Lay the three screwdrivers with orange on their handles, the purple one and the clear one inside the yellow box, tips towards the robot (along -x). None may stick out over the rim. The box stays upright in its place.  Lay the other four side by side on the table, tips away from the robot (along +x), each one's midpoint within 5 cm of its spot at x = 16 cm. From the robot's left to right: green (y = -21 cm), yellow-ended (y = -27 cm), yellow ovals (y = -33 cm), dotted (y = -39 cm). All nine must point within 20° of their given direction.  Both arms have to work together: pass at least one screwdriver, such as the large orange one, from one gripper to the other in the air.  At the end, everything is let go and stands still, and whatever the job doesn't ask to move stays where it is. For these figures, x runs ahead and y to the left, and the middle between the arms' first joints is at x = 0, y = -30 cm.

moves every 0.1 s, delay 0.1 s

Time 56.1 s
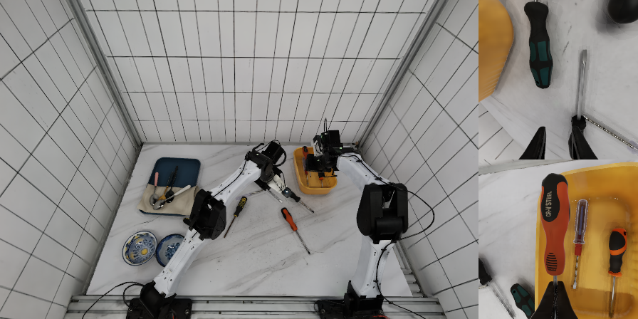C549 R572696412480584550598521503003 L534708397532591525432540438027

L500502499
L500502499
hold
hold
hold
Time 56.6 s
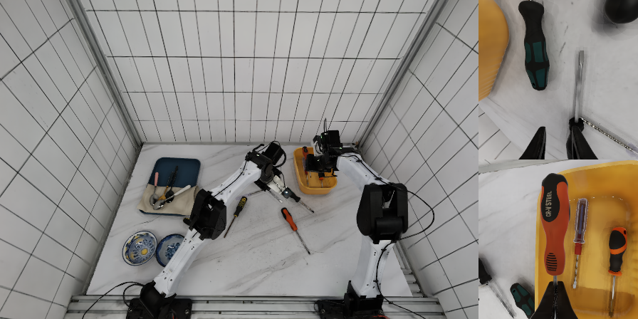C549 R572696412480585550598521503003 L534709397531592524432539438027

hold
hold
R499511499495501497498 L500504500499500500500
R497522497489501494498 L500509500498500501500
R496529495485501492498 L500513499
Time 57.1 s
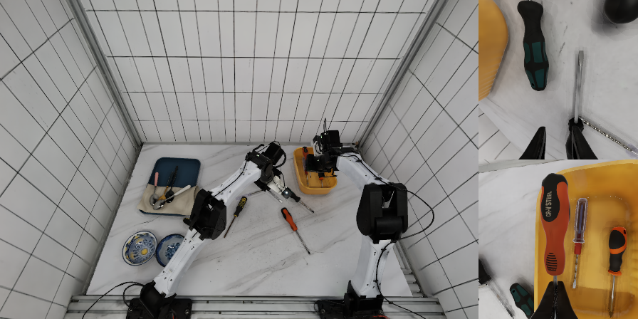C549 R572697412481585548598520503003 L534710397531592524432539438027

R496532491483501491498 L499515499497500502500
R499522488487501493498 L499513499
R503511490492502495498 L499512499498500501500
R504503493496502497498 L499511499498499501500
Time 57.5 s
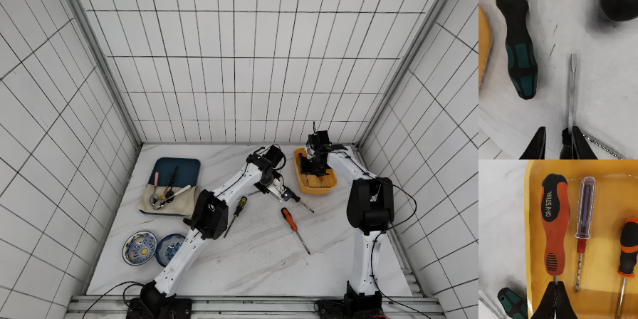C549 R570705411487592537599513501003 L533715396529593522431536437027

R503500497 L499512500498499501500
R502499498 L499514499498499502500
R501499498 L499514499498499502500
R500512497496500500498 L499509500
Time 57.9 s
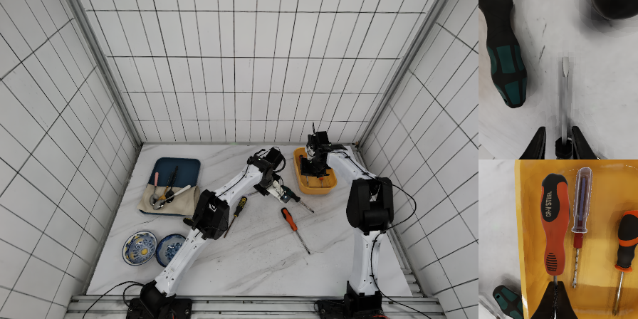C549 R571706410489593535599511500003 L533719395527594520431534436027

R500526496493500499498 L499505501499499501500
R500535495492500499498 L499502502
R500540493490500499498
R500527493493500500498
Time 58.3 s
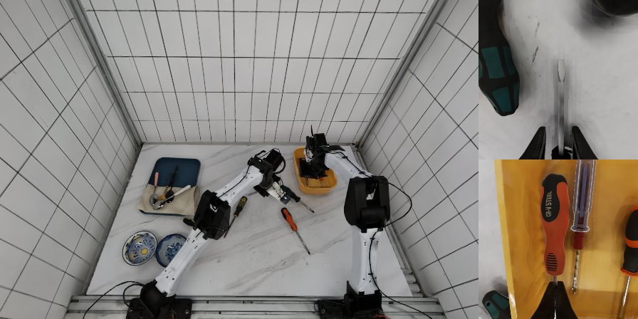C549 R571712410490595530599511499003 L533721396527594519430533436027

R500514495496500500498 L498501499
R500503498 L498501499499499501494
R500503498 L498501499499499501494
R500503498
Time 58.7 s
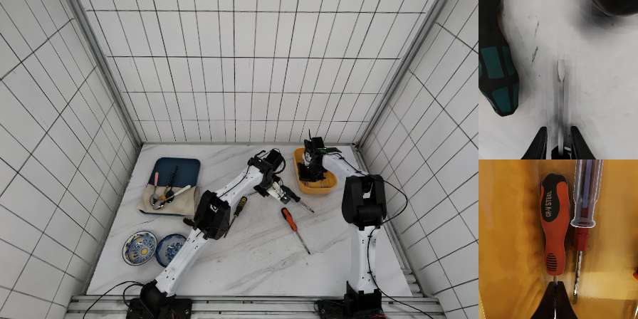C549 R571717409491596527599510498003 L533721395526595519430532436023

R500503498
R500503498
R500503498
R500502498499500500514 L499500500500500500478
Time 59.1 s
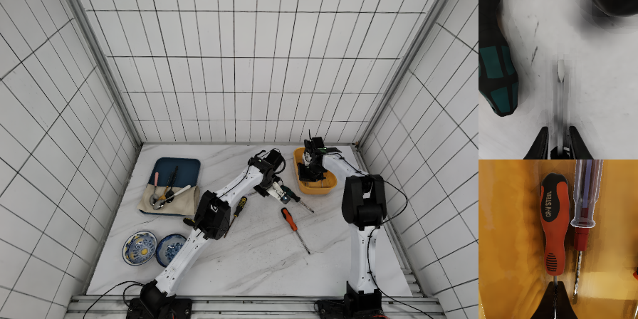C549 R571717409491596527599510498003 L533721395526595519431532435022

R500503498499500500509 L499500500500500500478
R500502498499500500506 L500500501500500500493
R500502499
R500502499
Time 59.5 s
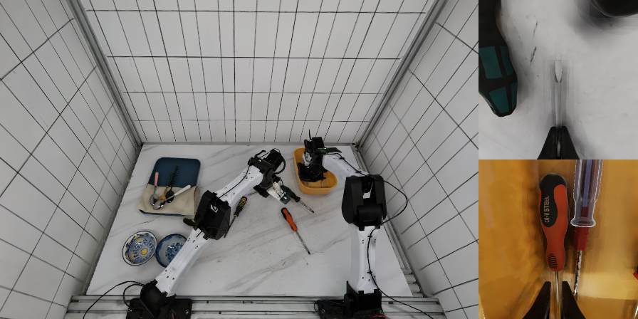C549 R571717409491596526599510498011 L533722395526595518431532435004

R500502499
hold
R500489501502500500500 L500489501502500499497
R500478501504500501500 L501478502503500498497
R500458503507500501500 L501459503505500496497
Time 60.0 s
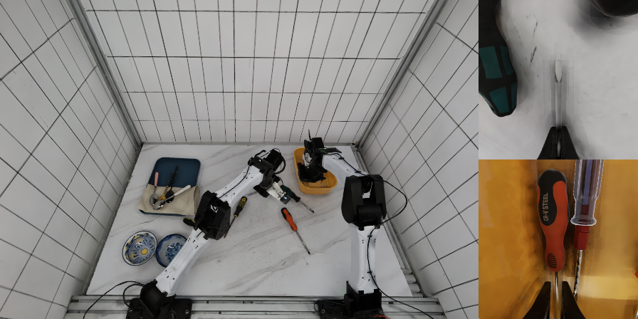C549 R571717408491596525599510498011 L533722395526595518431531435004

R499438505510500501500 L502439504508500494497
R499415507514499501500 L503417502511498491497
R499423509514499501500 L504419504511498490497
R498419506514498501500 L504407502512496488497
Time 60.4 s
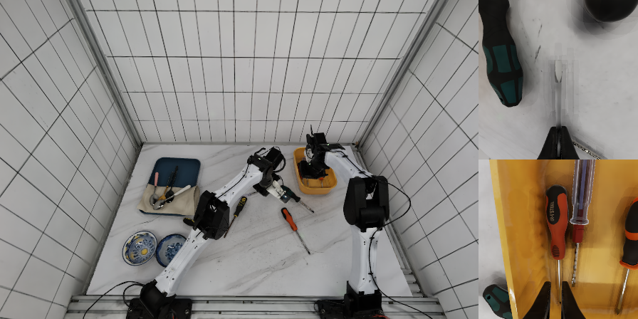C549 R571707409490595530599511499011 L532715395527594520431533435004

R492437496510492496533 L499425489505490490497
R487448488507485491533 L494442476498484493497
R481462482504479487518 L489461465493479494497
R481471481503476485500 L488472461493477493497
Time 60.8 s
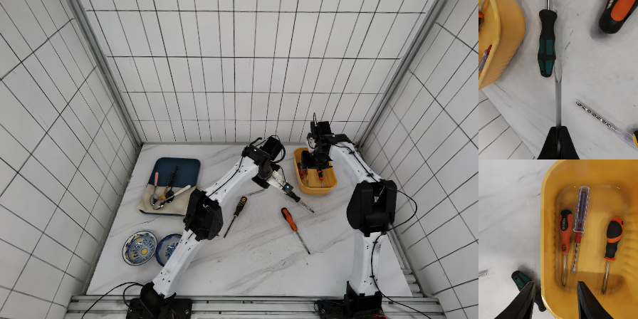C549 R568693409491593536599508506043 L530699393530592525441538429004

R484478482503476484500 L490481457493476492497
R488481482503477484500 L495482462496475491497
R490480484503478485500 L497481467498473490497
R490482483503479485500 L497483468498473490497
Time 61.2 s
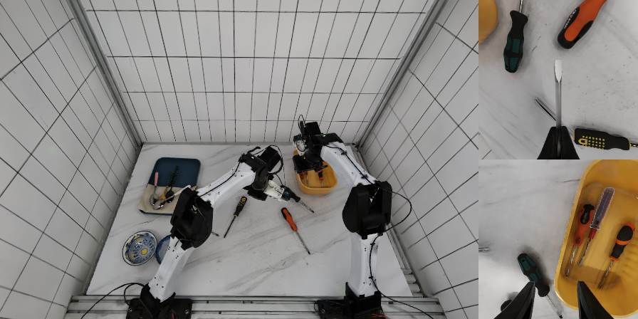C549 R561692404495595532595495529043 L523701377524595518460526412004

R491484484502480486500 L495485467497472490497
R492485484502480487500 L494485466497472490497
R494486485502482488500 L494487465498472491497
R495488486502483489500 L493488464498472492497
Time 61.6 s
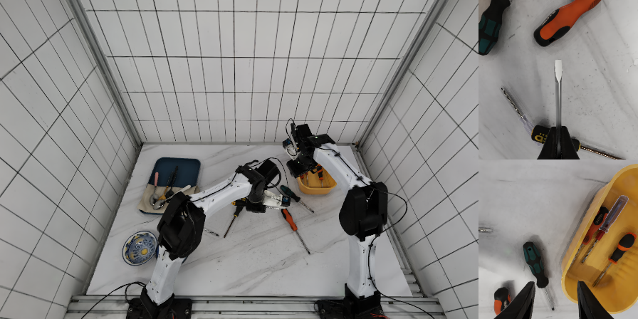C549 R556692400500595530586485548043 L518703364521597515485519403004

R498486490503488492500 L498486477500480492497
R498488491503489493500 L498487477500480493497
R498490491503489493500 L496489474500478493497
R499489493504491495500 L496490476500483494497
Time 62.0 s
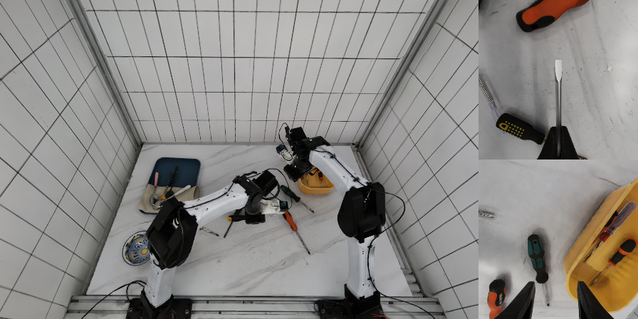C549 R554694397504596528578479559043 L515705355519597514507513401004

R497493494504491495500 L495490471499482494497
R496495497505491496500 L494491471499480494497
R497493499506493497500 L494492474500482495497
R497493500506494498500 L494492474500483495497
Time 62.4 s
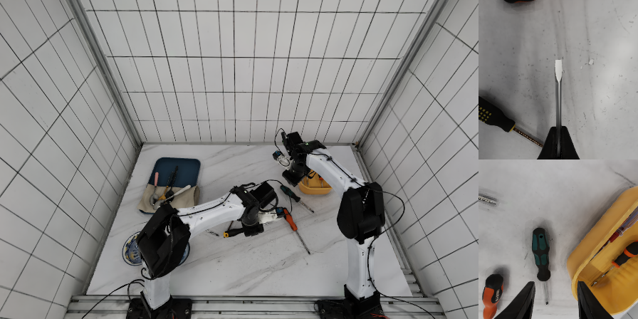C549 R553698394507596526572477565043 L511707344517598512525508403004

R498492502507496499500 L496492477501483495497
R498491503507496499500 L494493477501484495497
R498489503507497500500 L497491484502488496497
R498487504507497500500 L499491488502490496497
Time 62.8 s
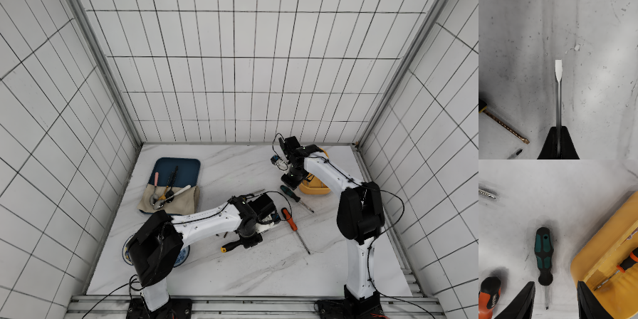C549 R553701393508596526570476568043 L508708336515598511539505408004

R499487504506498500500 L499491490503491496497
R499487503506498500500 L497493489502492496497
R499487503506498501500 L497492489503494496497
R500489502505498501500 L499491492503495496497
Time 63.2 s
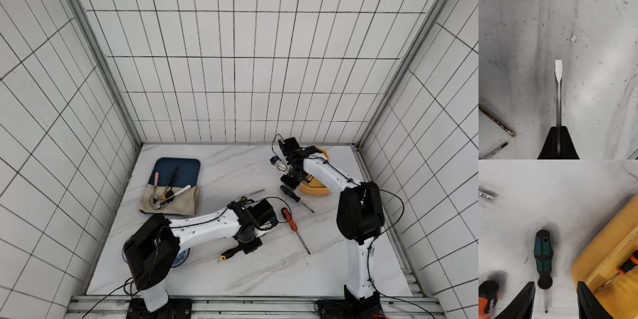C549 R553702393508596527569475568043 L507710332514598511547503412004

R500487502505498501500 L501490494503497496497
R499486503505498501500 L501490494503497496497
R499487502505499501500 L500491493503497497497
R499488502505499501500 L499491492503497497497
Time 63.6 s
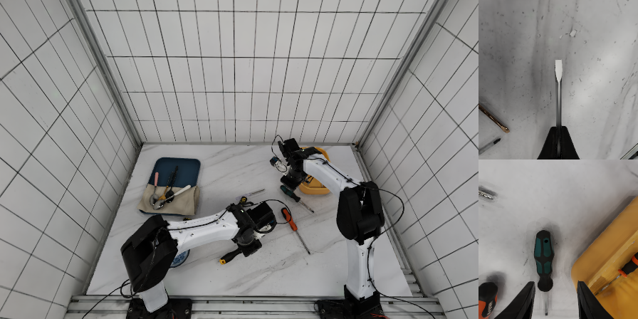C549 R553703393508596527569475568043 L506710330513599511551502414004

R500488501505499501500 L500491494503498497497
R500486502505499501500 L499490497504498497497
R499485502505498501500 L500490499504499497497
R499483503505499501500 L500490499504500497497
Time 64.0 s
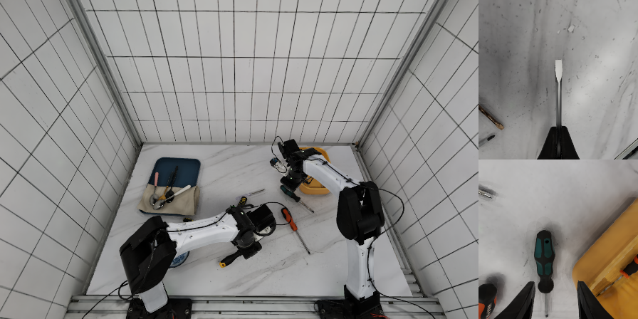C549 R553704393508596527569475568043 L506710328513599510554502416004

R499483502505499501500 L501490499504501497497
R499485502505499501500 L501490499504501497497
R500489501504499500500 L501491500504501497497
R500496501 L501495501503501498497
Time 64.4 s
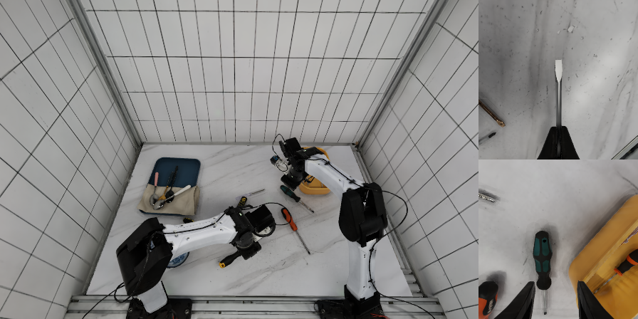C549 R553701394507595531569473567043 L506708328515598512554502416004

hold
R500504499
R500504499
R500504499
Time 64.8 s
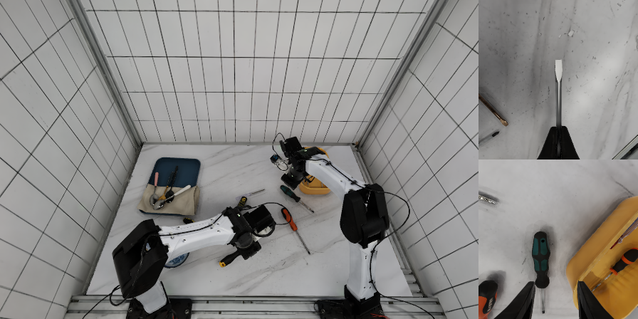C549 R553699394507594533568472567043 L506707328516598514554504416004

R500503500
R500502500
R500502500
R500502500
R500502500
R500502500
R501512499497501499500 L500501499496482498497
R501523499494501498500 L500501499494465495497
R502532498492502498500 L500501499490445492497
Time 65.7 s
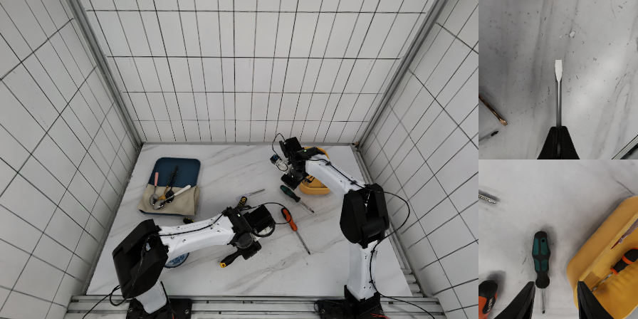C549 R553700394507594532568472568043 L506707328516598515559502419004

R502537497491502497500 L500501499488432490497
R502533497492503498500 L500500500488430490497
R502529497493503498500 L500501500488432490497
R503527497494503498500 L497515498490451498497
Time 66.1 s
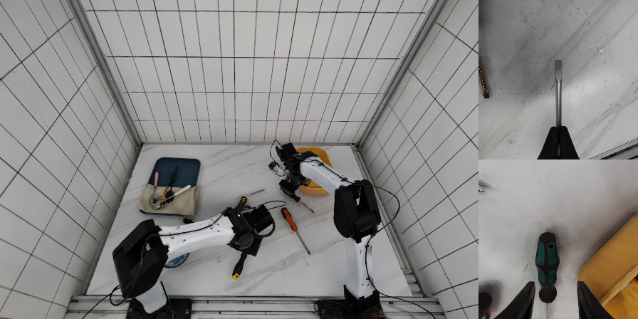C549 R553711393510597524568476570044 L506707328516598515593491465004

R503526496494503498500 L495530496490469505497
R502519498495503499500 L495530496492483507497
R503518498496503499500 L493533495492491509497
R503518498496503499500 L492529495493494509497
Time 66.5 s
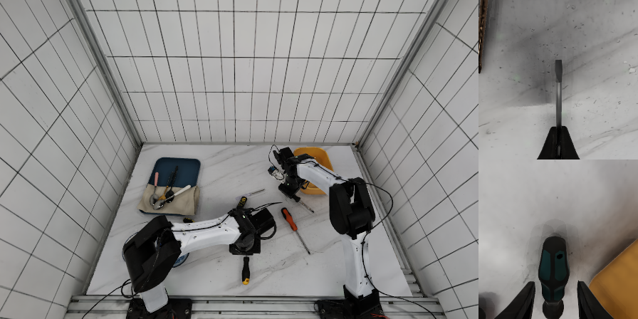C549 R553717391512597519568478570044 L505714327508599511600492495004

R502513498497503499500 L494522496494496507497
R502510499497503499500 L495515497496497505497
R502507500498502499500 L497505498498498502497
R502505500 L498502499498498501497
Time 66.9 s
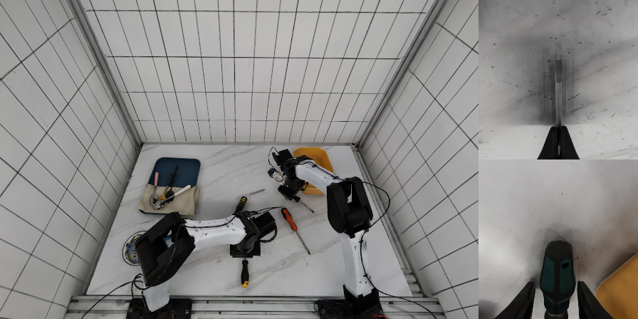C549 R554720391513598516568479570044 L504720326502600508600498498004

R502504500 L498502499498498501497
R502504500 L498502498498498502497
R502504500 L498502498498498502497
R502504499 L498502498
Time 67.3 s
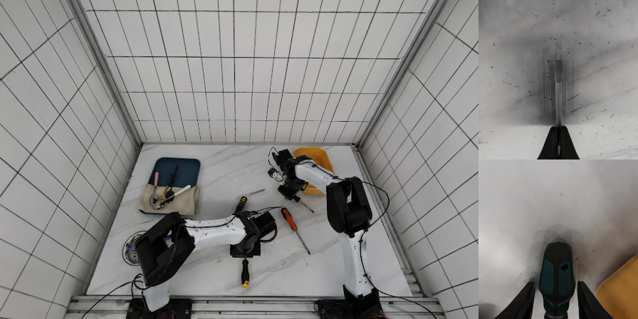C549 R554720391514598516569479570044 L504720326502600508600498498004

R502504499
R502503499499501500460 L500499500499499500516
R501503499499501500460 L501498501500500500516
R500502498499500500473 L501498501500500499512
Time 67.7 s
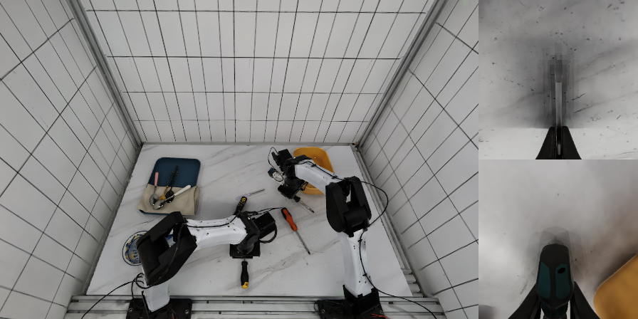C549 R554720391515598516569478569028 L503721326501600506600499500012

R499502498499500501473
R499502499499500501473
R499502499
R498485501503500502490 L503484503504500495500
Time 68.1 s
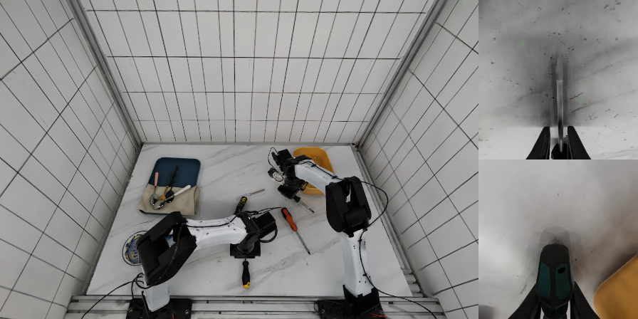C549 R554720391515598516569478569028 L503721326501600506600499500018

R498469504507500504490 L506468505507500490500
R488452496511496505490 L487457514508496489500
R479435489514492507490 L467452521508491490500
R471436480513487507490 L451467521505489495540
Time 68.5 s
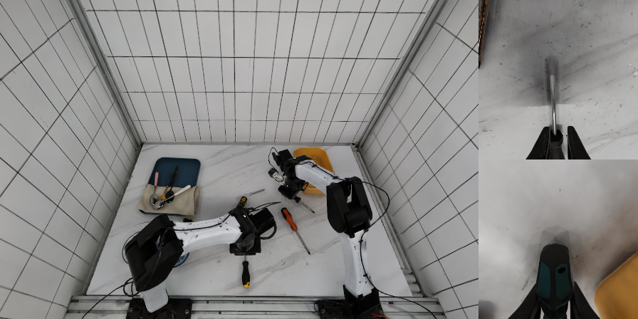C549 R554719389514598516569478569028 L504712328510599512599490502018

R463446478511483507490 L447482517501489500540
R463465472507481506490 L452492511499491503523
R473480477504485504490 L465496506499495503500
R475483477503485503490 L465494506499494502500
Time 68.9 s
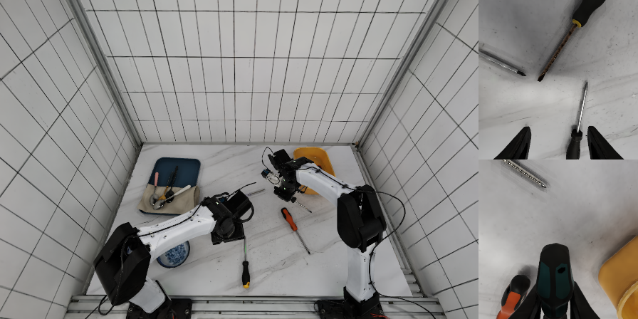C549 R544708381507597523560477577028 L489704336511598516598487516059

R472480477504484504490 L463492507500493501500
R468477472504482504490 L456491511500490501500
R473476480505485505490 L467494507500493501500
R473477479504485505490 L469495505499493501500
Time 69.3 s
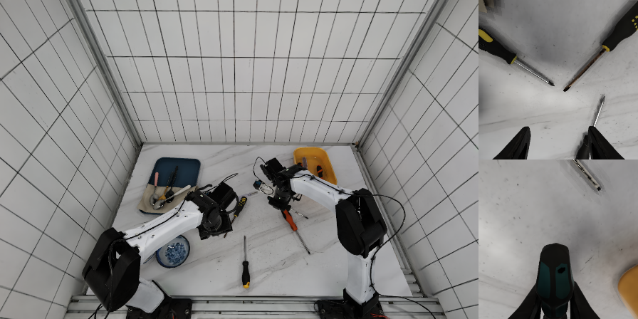C549 R537709372504598521548480585028 L478701340508598517595488527060

R473479477504484504490 L467495506499493501500
R471481471503482504490 L462492509499491501500
R466481467503479504490 L459490511500489501500
R465480466502479505490 L462488510500490500500
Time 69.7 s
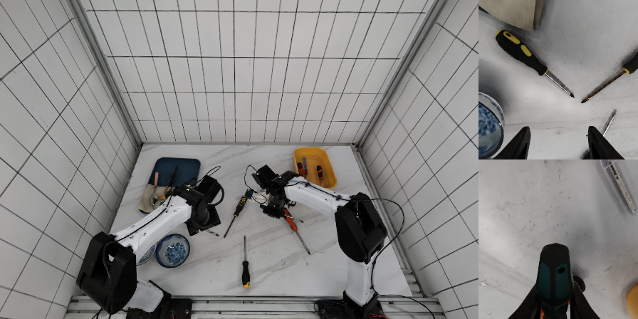C549 R529709363501598519535482592028 L467700343505599515592490538060

R467480469502480505490 L466486511501491500500
R468481468502480505490 L468485513502491499500
R469482466502479505490 L469485513502492499500
R471482467501480505490 L470487512502492500500
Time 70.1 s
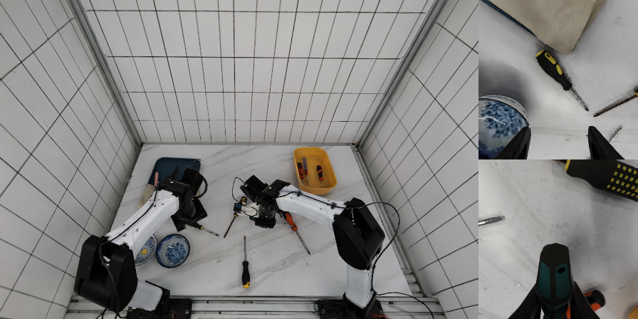C549 R519710353497599516517484597028 L455698347502599514586491551060

R470482467501480505490 L472488511502493500500
R469482467501480505490 L473489511501493500500
R470482467500480504490 L474491510500493500500
R469483465500479504490 L475492510500494500500
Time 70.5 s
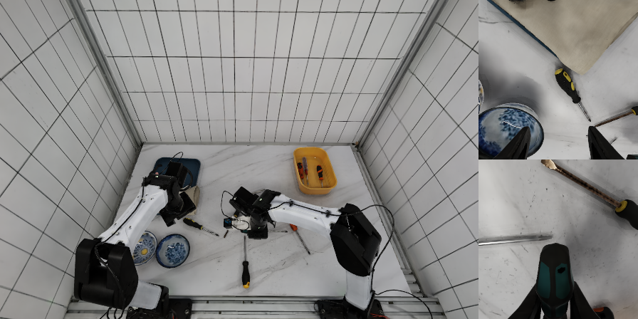C549 R510710342494599514498486599028 L446694351501599515580490560060

R468483466500479504490 L476494509500495500500
R468485467499480504490 L478494509500495500500
R467488466498480503490 L479494509500496500500
R468491465498480502490 L480494509500496500500
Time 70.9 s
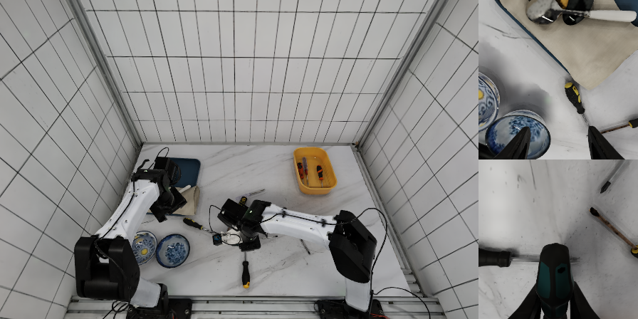C549 R501708331490599511479487597028 L438692354499599515574491566060

R469492464498480502490 L481494508500496500500
R470491464498480502490 L483495507500497500500
R472490467498482502490 L486496506500498500500
R476490472498484502490 L488497505
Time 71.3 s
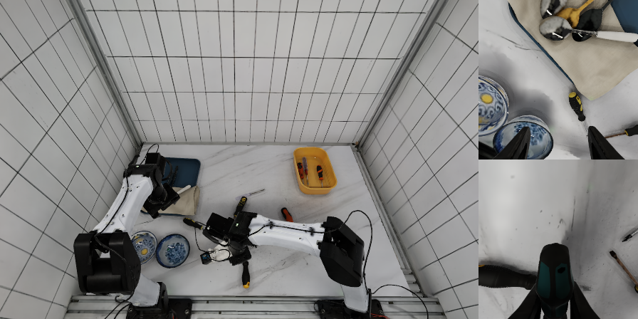C549 R492709321490599507461490592028 L432691356498599514570491571060

R481490476498487502490 L490497504500499500500
R485490480498489502490 L492497504
R490489486498492502490 L495498504
R493488491501481502490 L493497504501499500500
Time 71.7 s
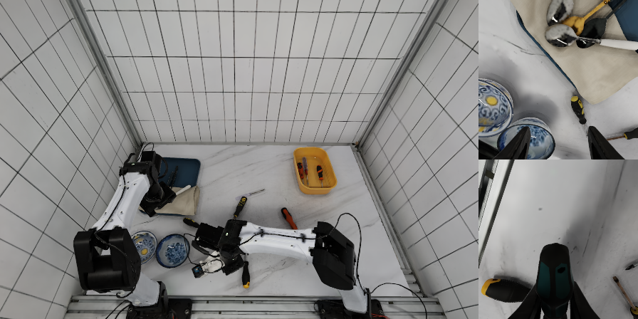C549 R486710314489599504451491587028 L429690357498599513569492572060

R496488495502472502490 L490497505
R497488496503467502490 L488497506501498500500
R496488496503472502490 L491497505
R496488496504461502490 L492498505
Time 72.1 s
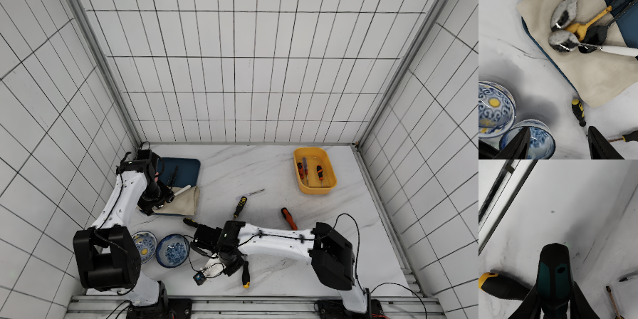C549 R486710313490599503435491575028 L427690358498599513567491574060

R496488496506450502490 L492497504501499500500
R496489496506449502490 L492497505
R496489496506446502490 L493498504
R496489496507443501490 L494498504
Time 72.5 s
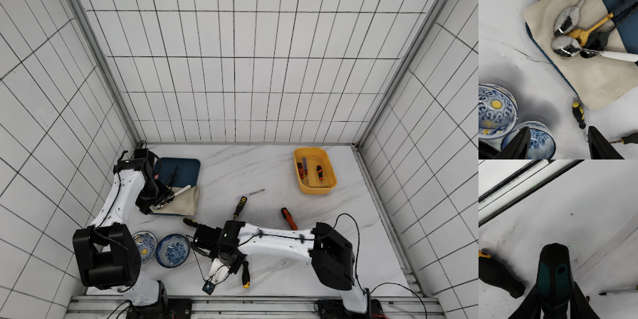C549 R486710313490599503411489544028 L425689359498599513566491575060

R496489496505456502490 L495498503
R496489496503470502490 L496498503
R496489496501483503490 L497499503
R496489496501490503490 L498499503
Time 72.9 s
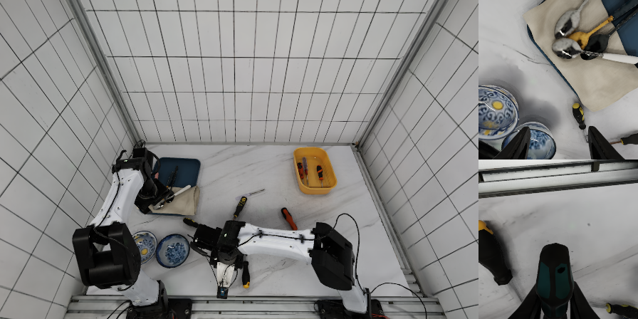C549 R486710313490599503401489508028 L424689359498599513566491575060

R496489496500493503490 L497499503
R496489496500495503490 L498499502
R496489496500497503490 L498499502
R497489497500498502490
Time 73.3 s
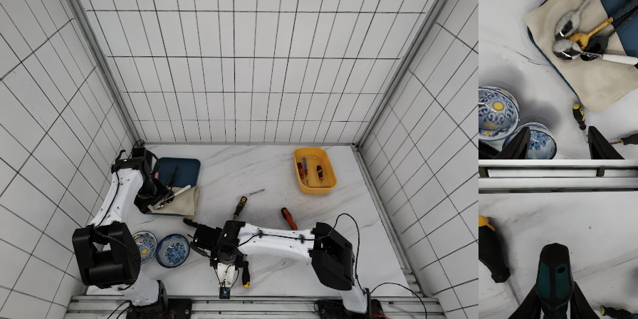C549 R486710313489599502401489501028 L424689359498599513566491575060

R498490499
R500492500
R502494500
R502495500
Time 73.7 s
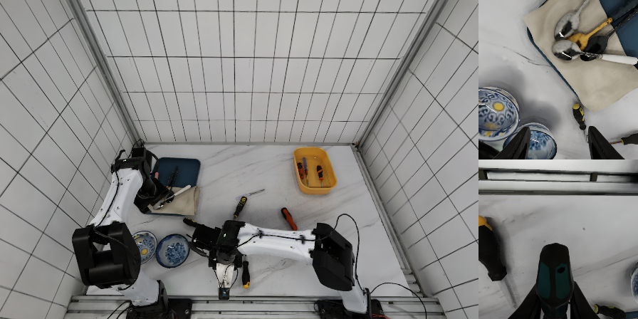C549 R485708312488599502401488500028 L424689359498599514566491574060

R502496500
R501498500
hold
hold
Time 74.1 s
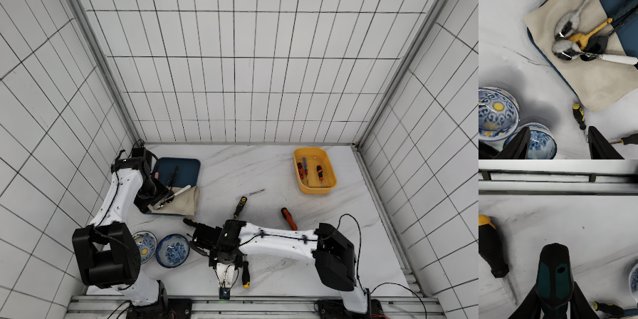C549 R485707312487599502401487500028 L424689359498599514566491574060

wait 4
R503516500499501496490
R506531499497501492490
R506532499497501492490
R508542498497500489490
R509545497496500488490
R508537498497500490490
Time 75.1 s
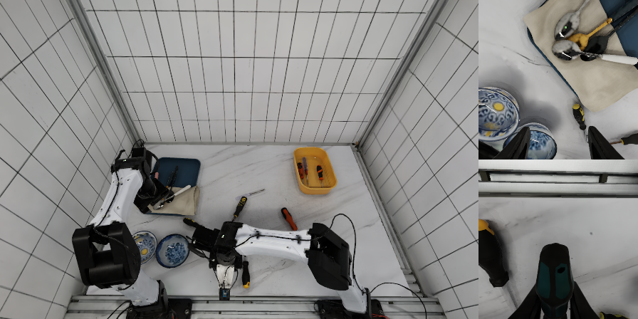C549 R486712312492600500400492500028 L424689359498599514566491574060

R506528499498500493490
R504517499499501496490
R503513500499501497490
R503514500499500497516
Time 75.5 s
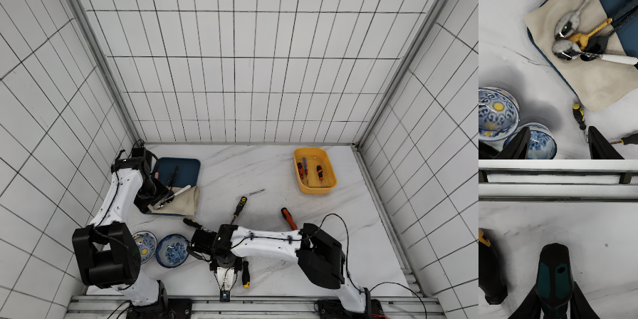C549 R487717311497600499400497500028 L424689359498599514566491574060

R503514500499500497516
R503513499499500497514
R503512499499500497500
R503508500
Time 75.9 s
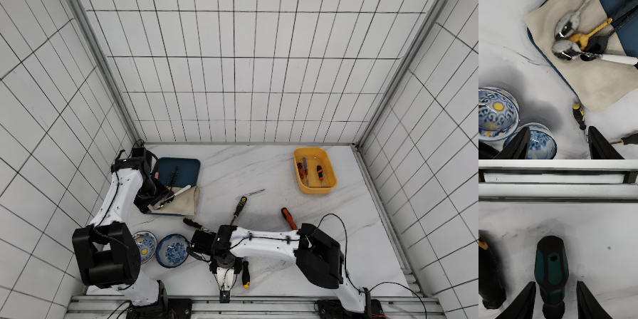C549 R487719311498600499400498500042 L424689359498599514566491574060

R502504500
R499490501501500503500 L507502501500503501487
R497478502502500506500 L513504503500507501487
R496463504503502510500 L522506505501512501492
